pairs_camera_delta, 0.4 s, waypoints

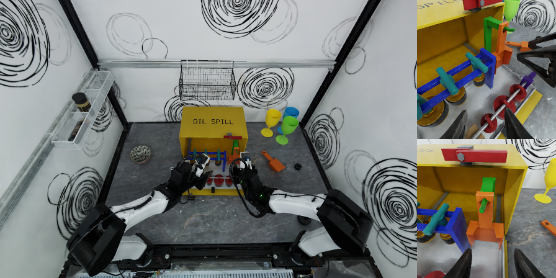R 148 118 874, -9 -50 86, 99 -8 6, 51. L -9 138 842, 60 -25 76, 75 52 -41, 43. Camera 901, 1 -64 -77

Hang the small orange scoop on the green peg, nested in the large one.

R: position x=+53 y=+20 z=+31 rotation rx=-12.3 ry=-2.9 rz=-10.8 grip=+8 | L: position x=+0 y=+0 z=+0 rotation rx=-0.1 ry=+0.0 rz=+0.0 grip=-1
